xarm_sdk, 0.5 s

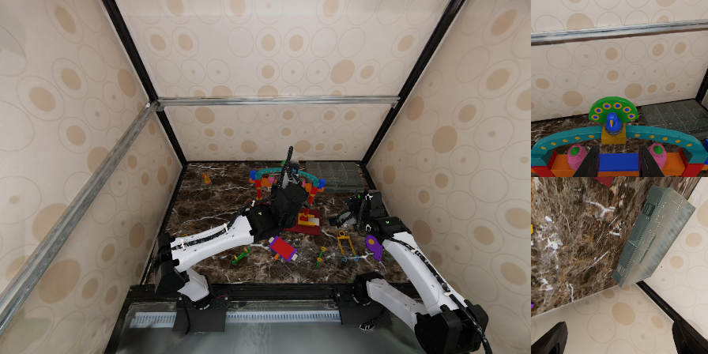R 283 -303 199, 69 -13 -71, 71 32 62, 84. L 299 -22 396, 97 -18 -15, -19 -98 -4, 29. Camera -126 71 897, 65 -2 -76, -2 -100 0
right.set_servo_cartesian([282.7, -303.1, 198.6, 138.8, 18.4, 98.9])
right.set_gripper_position(783)
left.set_servo_cartesian([299.4, -21.6, 395.9, -163.8, -81.3, -26.8])
left.set_gripper_position(274)

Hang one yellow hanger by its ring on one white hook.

right.set_servo_cartesian([292.6, -359.0, 164.3, 150.1, 12.6, 89.5])
right.set_gripper_position(788)
left.set_servo_cartesian([295.1, -14.2, 394.1, -162.9, -80.7, -27.0])
left.set_gripper_position(279)
